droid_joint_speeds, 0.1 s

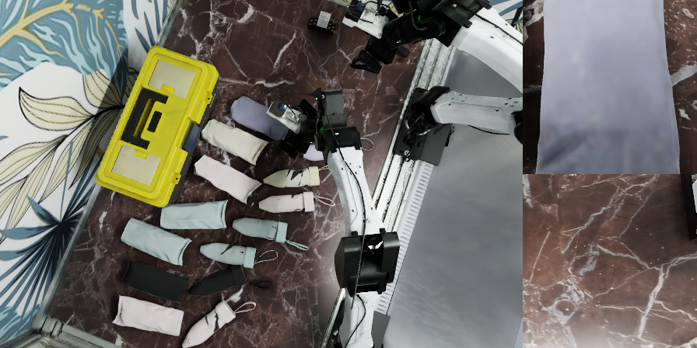R joints -29 58 48 -55 -13 -22, 224 -384 141, 45 0 -89, -7 -100 -4, 93. L joints -64 141 117 -41 -34 -49, 336 -158 40, 64 -6 -76, -12 -99 -2, 93. Camera 312 72 909, 4 -11 -99, -94 -35 0

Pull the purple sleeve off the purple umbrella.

[-0.04, 0.06, 0.04, 0.03, -0.02, 0.01, 0.00, -0.01, -0.04, 0.15, -0.17, -0.01, -0.02, 0.00]
